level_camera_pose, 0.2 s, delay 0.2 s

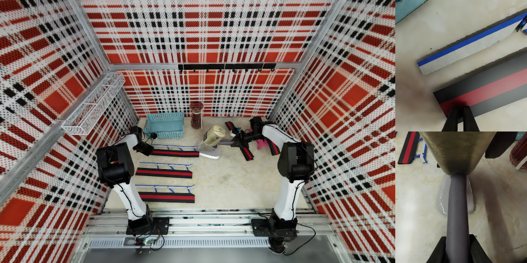R 219 686 465, -75 65 6, 9 2 100, 24. L -328 778 459, 13 96 24, 88 0 -48, 5. Camera 798, 0 77 64, 100 0 0
R555672366425565506509502600024 L418695365513596524588500452005

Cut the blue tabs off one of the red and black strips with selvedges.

R537672373424563513511492599000 L418699363513597522587499451005
